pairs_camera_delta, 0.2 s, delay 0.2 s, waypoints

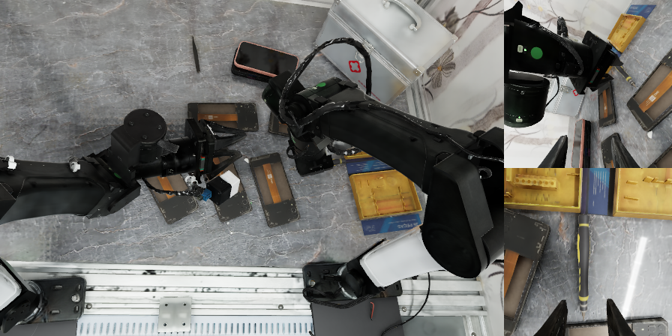R 127 -17 728, 21 27 94, 21 93 -31, 36. L -29 -42 628, 88 -18 44, -18 74 65, 42. Camera 707, 15 -34 -93

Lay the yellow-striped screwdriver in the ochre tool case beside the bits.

R: position x=-6 y=+4 z=+20 rotation rx=-0.2 ry=-0.6 rz=+0.1 grip=-8 | L: position x=+0 y=+1 z=+0 rotation rx=+0.1 ry=-0.1 rz=+0.3 grip=-1
